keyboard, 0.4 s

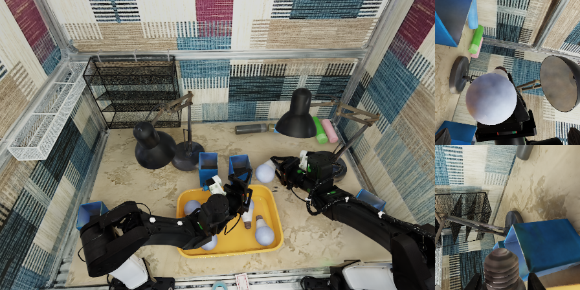R 204 705 521, -55 35 76, 26 94 -24, 37. L 101 686 432, 61 5 79, -11 -98 15, 92. Camera 886, 0 76 65, 100 0 0

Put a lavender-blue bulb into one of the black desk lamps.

R> a1 r1 w1 x23 L> d9 r3 s4 k1 e1 l2
